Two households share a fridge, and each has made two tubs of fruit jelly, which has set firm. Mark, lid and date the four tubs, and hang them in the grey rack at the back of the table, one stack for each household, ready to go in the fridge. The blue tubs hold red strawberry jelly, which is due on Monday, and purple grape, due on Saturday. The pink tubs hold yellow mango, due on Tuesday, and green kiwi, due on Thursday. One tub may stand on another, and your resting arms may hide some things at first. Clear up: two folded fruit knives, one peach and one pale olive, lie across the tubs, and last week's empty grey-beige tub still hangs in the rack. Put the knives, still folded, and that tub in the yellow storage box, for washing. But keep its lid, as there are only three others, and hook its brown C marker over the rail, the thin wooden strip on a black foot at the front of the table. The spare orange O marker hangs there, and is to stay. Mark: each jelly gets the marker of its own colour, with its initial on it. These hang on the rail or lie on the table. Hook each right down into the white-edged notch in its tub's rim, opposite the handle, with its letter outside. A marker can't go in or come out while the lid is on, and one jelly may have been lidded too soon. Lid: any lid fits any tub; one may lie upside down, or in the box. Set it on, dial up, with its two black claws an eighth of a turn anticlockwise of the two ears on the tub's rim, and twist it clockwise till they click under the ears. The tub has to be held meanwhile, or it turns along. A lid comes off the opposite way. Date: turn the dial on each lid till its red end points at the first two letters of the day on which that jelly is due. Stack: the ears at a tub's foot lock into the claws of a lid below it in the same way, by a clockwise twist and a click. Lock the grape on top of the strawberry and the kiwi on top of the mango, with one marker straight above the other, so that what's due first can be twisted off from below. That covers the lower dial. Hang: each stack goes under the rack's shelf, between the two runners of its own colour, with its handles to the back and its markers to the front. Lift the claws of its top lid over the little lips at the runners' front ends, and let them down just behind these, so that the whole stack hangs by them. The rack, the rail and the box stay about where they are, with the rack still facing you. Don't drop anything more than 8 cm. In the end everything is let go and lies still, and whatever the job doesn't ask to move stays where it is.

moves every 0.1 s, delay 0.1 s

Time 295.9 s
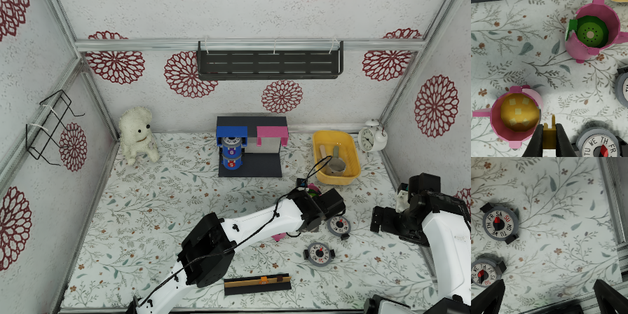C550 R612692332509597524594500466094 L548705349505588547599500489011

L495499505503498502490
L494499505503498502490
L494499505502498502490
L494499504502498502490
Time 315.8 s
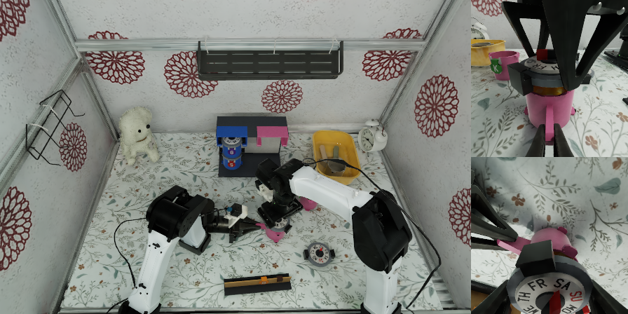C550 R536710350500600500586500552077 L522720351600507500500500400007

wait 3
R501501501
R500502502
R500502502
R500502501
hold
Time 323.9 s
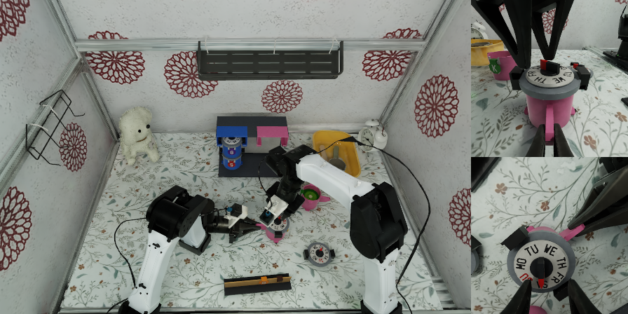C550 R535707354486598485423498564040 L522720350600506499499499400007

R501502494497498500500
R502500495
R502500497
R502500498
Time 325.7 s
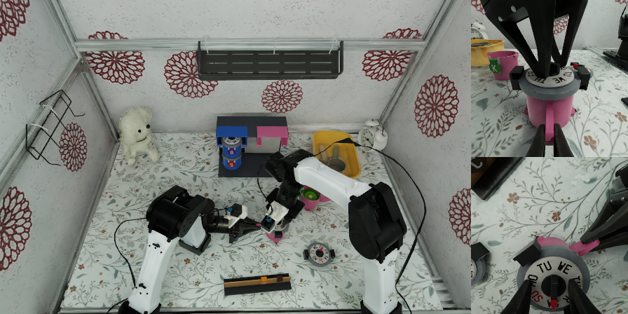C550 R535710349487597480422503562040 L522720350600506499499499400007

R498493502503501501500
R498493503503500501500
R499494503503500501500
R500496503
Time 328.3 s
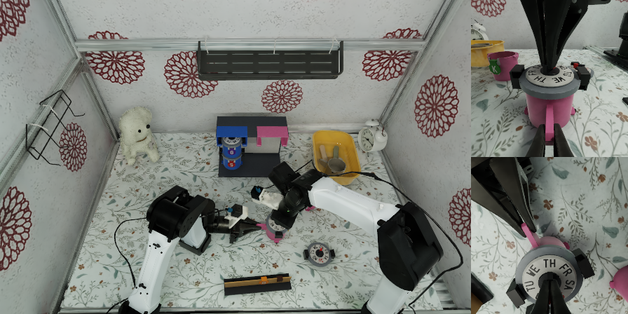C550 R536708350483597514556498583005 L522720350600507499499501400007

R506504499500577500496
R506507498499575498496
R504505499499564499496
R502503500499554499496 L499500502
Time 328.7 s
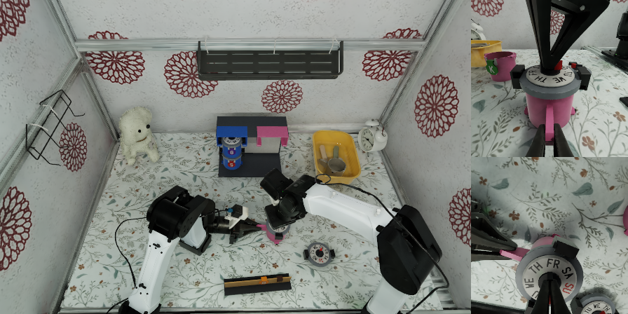C550 R537708349496597522597498526005 L522720349600506498498500400007

R500502499500540501496 L499500502
R497500500501530502496 L499500502
R497500500501520502496 L499500502
R496500500500514501496 L499500503
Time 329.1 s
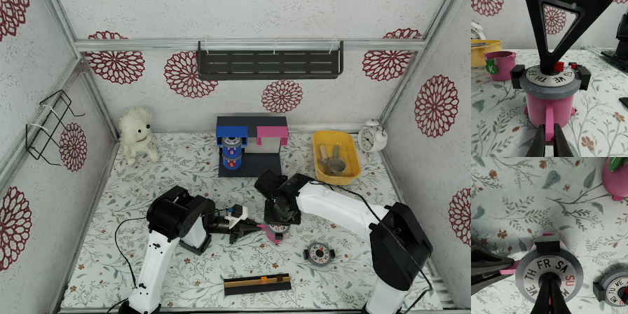C550 R537708349503598522599500487005 L522720349600506498498499400007

R496501501500508500495 L500500503
R496501501500505499495 L500500503
R496501501 L500500503
R496501501 L500500503
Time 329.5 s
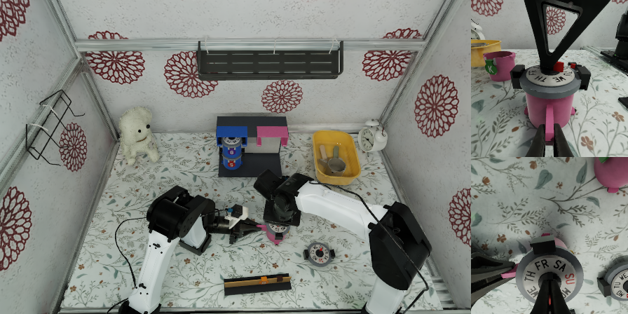C550 R537708348504598522598501478005 L522720349600506497497499400007

R496500501 L500500503
R496500501 L500500503
R496500501 L500500503
R497500500 L500500502
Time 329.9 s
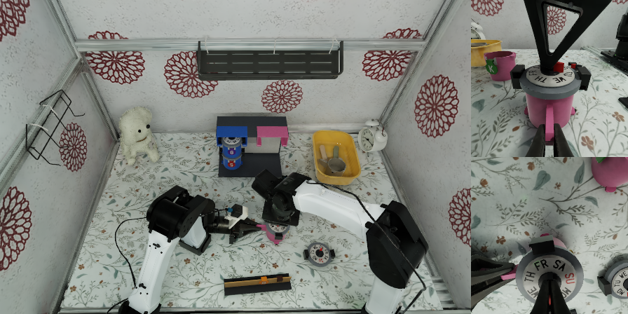C550 R537708349506597521597500476005 L522720349600506498498499400007

R497500500
R497500499
R497500500
R498500500
R498501500
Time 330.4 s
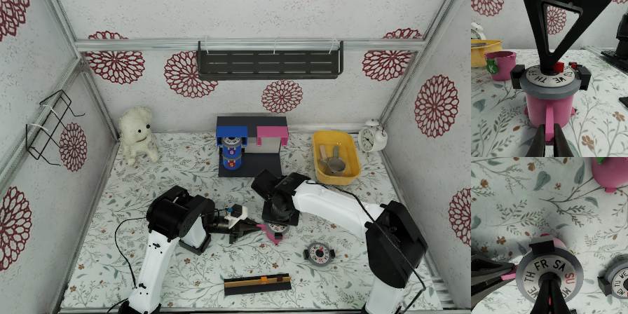C550 R537708349506597522597499476005 L522720349600506498498500400007

R498501499
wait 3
R499501499500500501525
R500501499500500500525
R501501500500500500519
R506500504 L500501493501504500494
R507500505 L500501491501505500494
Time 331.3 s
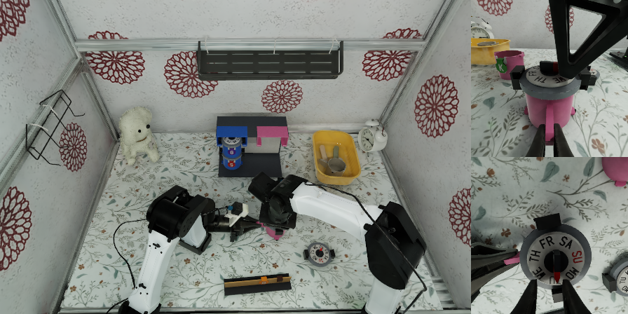C550 R534708347504598521598500479029 L522719352600507503503499400007

R507500505 L500501491501505500494
R508486500499496498500 L500501491500505500494
R507473493497489497500 L500501492500505500494
R511463498496474499509 L500501493500504500494
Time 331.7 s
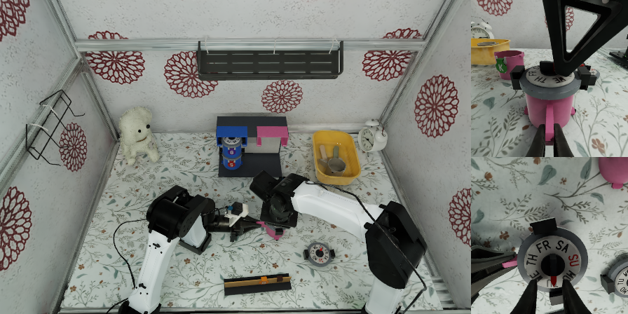C550 R536707347505598520598499479029 L522720352600507503503499400007

R515458505496462501509 L500501493500504500494
R525469512494451501521 L500501493500504500494
R529482516492444499517 L500500494499503500494
R528492516491438498523 L500500495
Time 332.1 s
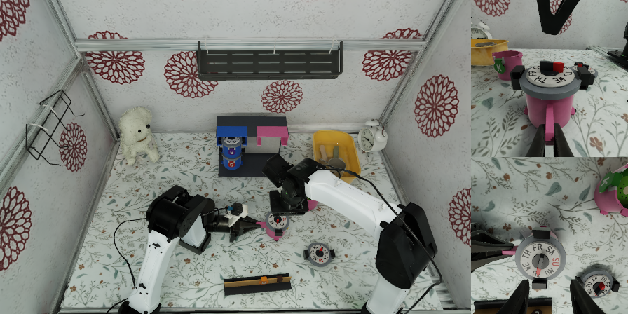C550 R542698352499599517600499510049 L522720352600507501501500400007

R526495515491435498515 L500500496
R525498516491434498521 L500500497
R525500515491433498514 L500500498
R525501515492433497520
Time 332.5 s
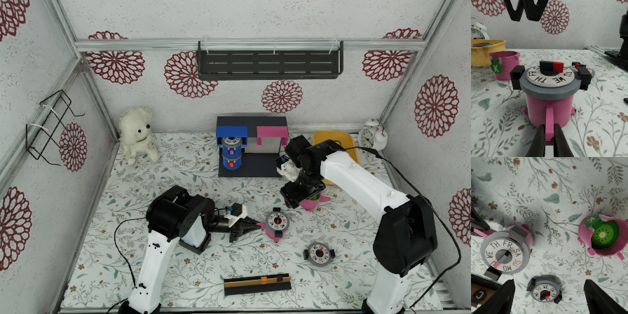C550 R552696362495599509580499560077 L522720351600507500500500400007

R525502515492433498513
R526504516493433496508
R528505517493434495500
R528509520495435495500
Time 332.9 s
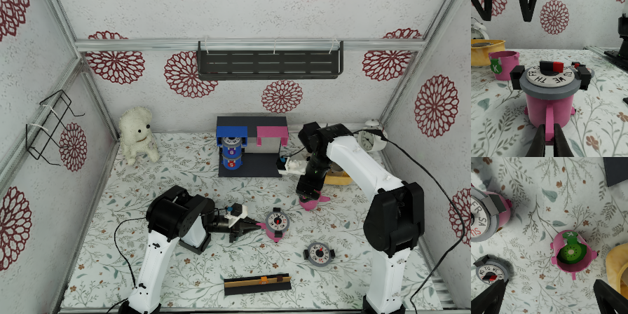C550 R561696373495600503532499595094 L522720351600507499499500400007

R528511522497436494500
R519514519500440495500
R509516515502443496500
R501520507502458498500
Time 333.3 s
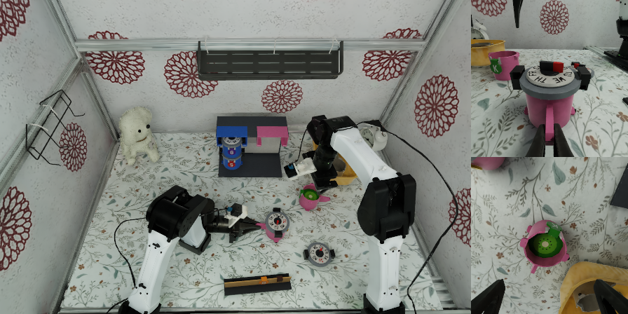C550 R568699382499600502476498597094 L522720351600507499499500400007

R499525503500472499500
R499526496497484499500
R500520494496490499500
R499513494497494499500
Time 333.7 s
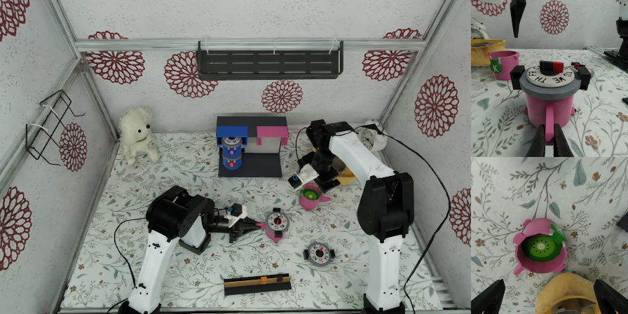C550 R568704383500600503451497587094 L522720351600507499499499400007

R499510493497496499500
R499508494497497500500
R499506494497498500500
R499505494497498500500
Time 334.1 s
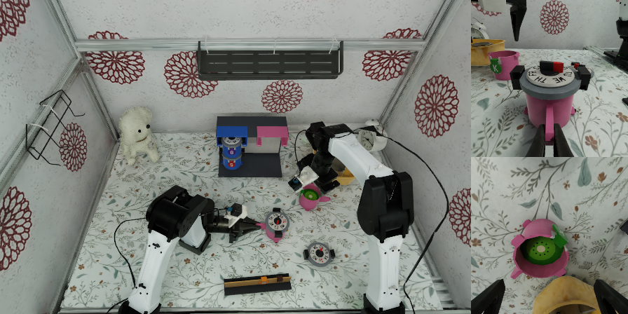C550 R568706383500600503449497586094 L522720351600507499500499400007

R499505493496498500500
R499504493496499500500
R499503494497499500500
R499503494497500500500
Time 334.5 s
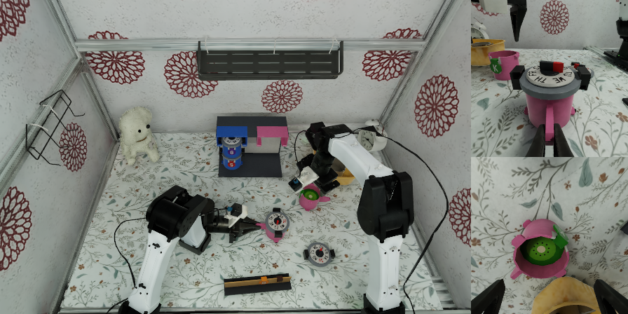C550 R568706383500600503448497585094 L522720351600507499500499400007

R500503495
R500502496
R500502498
R499502499
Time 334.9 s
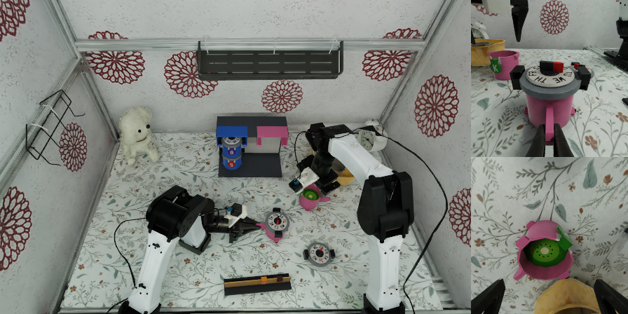C550 R568707382500600501448499585094 L522720351600507499500499400007

hold
hold
hold
hold
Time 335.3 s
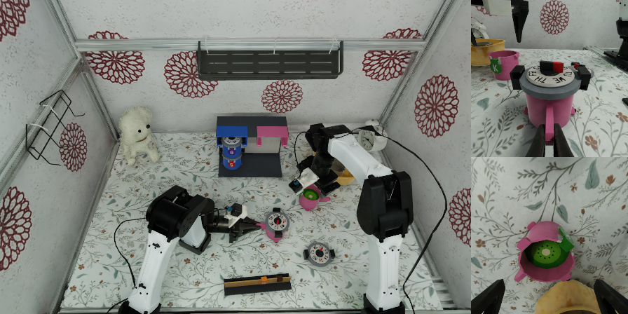C550 R568707381500600500448500585094 L522720351600507499500499400007

hold
R496500501504500501500
R493500502508500502500
R494513501506500501500
R494517505505500501500
R494511510506500501500
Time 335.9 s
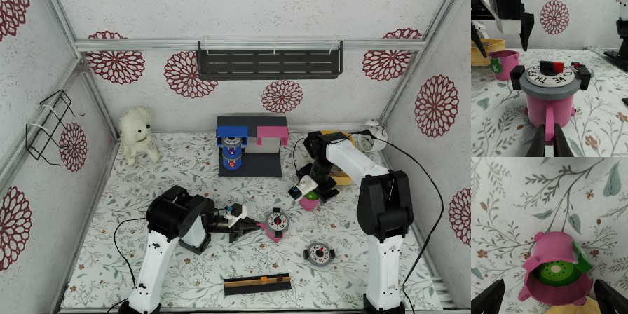C550 R568715378501600496447504585094 L522720351600507499500499400007

R496508510506501501500
R497508506504501501500
R497508503
R497503504503501501500
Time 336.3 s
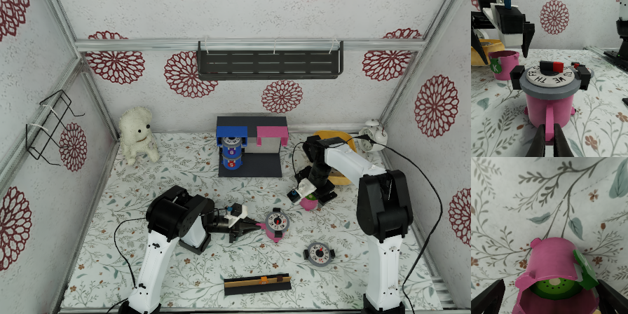C550 R568718378501600498447502585094 L522720351600507499500499400007

R497500506503501501500
R497497507504500501500
R497497507504500501500
R497497507503501500500
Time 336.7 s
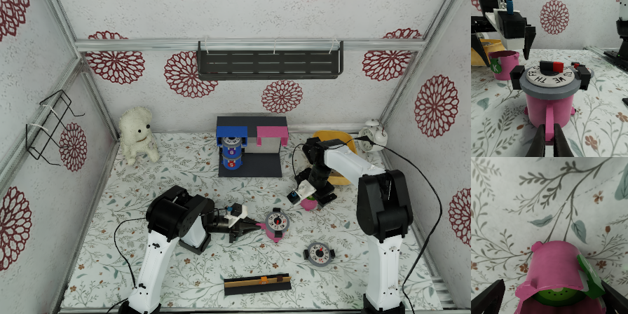C550 R568720378500600498447502585094 L522720351600507499500499400007

R497497506503501500500
R497497505
R498497505
R499497504
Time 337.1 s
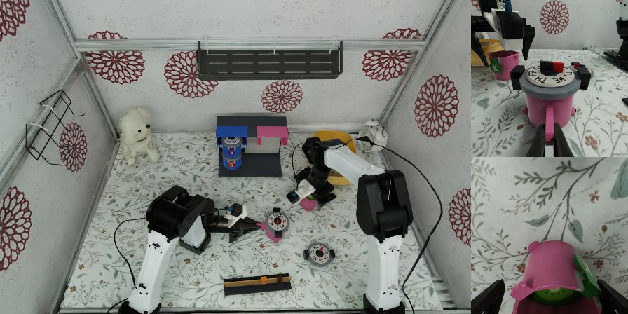C550 R568720378500600499448501585094 L522720351600507499500499400007

R500497503
R500497502
R500497502
R500497502
R500497502
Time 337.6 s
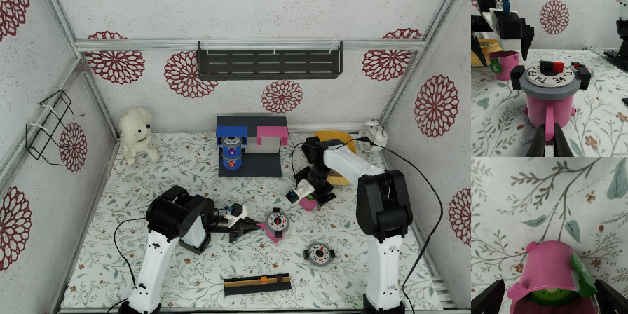C550 R567719379500600500448500586094 L522720351600507499500499400007

hold
hold
hold
hold
R501500499500499500460
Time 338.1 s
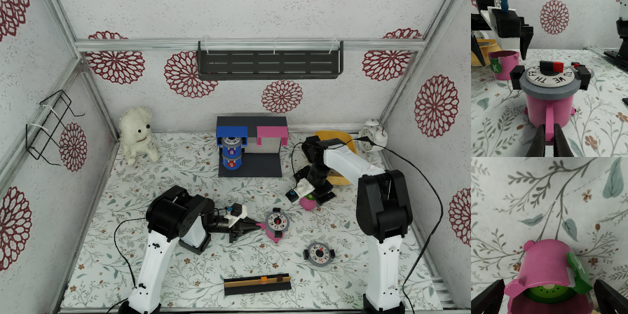C550 R567719379500600500448500586094 L522720351600507499500499400007

R501500499500499500460
R501500499500500500460
R501500499500500500460
R501500499500499500460
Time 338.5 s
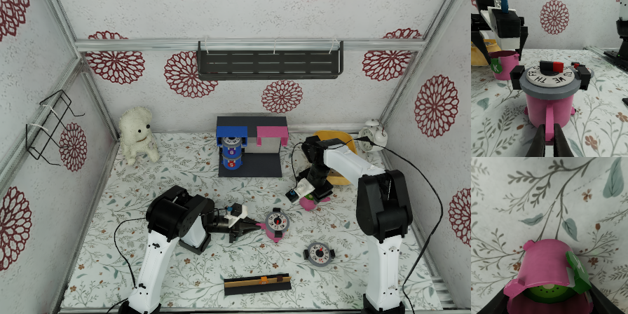C550 R567719379500600500448500586068 L522720351600507499500499400007

R501500499500499500460
R501479495500507500490
R501458492500515500490
R497446489500532501490
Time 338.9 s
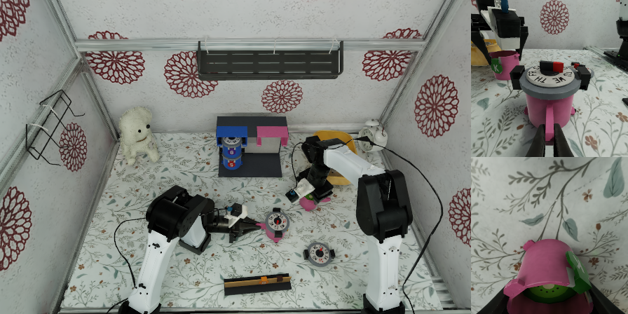C550 R567718379500600499450501587068 L522720351600507499500499400007

R493439489502546501490
R489446483502555502490
R487456478500559502490
R486468472498562502490
